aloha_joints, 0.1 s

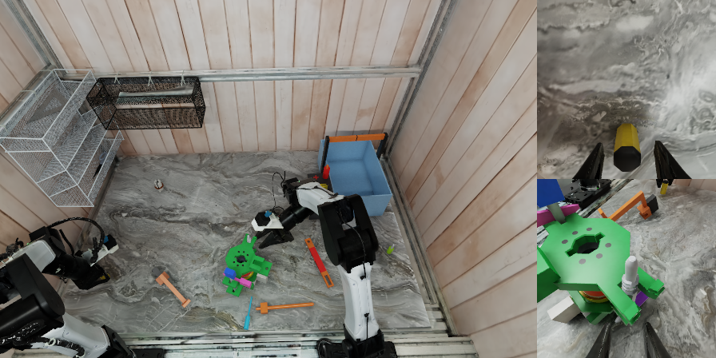R joints 18 123 86 -62 -58 -102, 307 -57 82, -35 78 -52, 91 41 1, 31. L joints 38 92 51 -45 14 77, 237 436 36, 19 -16 -97, -64 -77 0, 45. Camera -115 -96 903, 63 1 -78, -2 -100 -3
[0.668, 1.603, 0.887, -0.790, 0.251, 1.338, 0.48, 0.317, 2.153, 1.502, -1.081, -1.008, -1.785, 0.33]

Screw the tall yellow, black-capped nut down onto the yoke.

[0.669, 1.616, 0.889, -0.783, 0.260, 1.355, 0.49, 0.317, 2.153, 1.502, -1.081, -1.008, -1.785, 0.33]
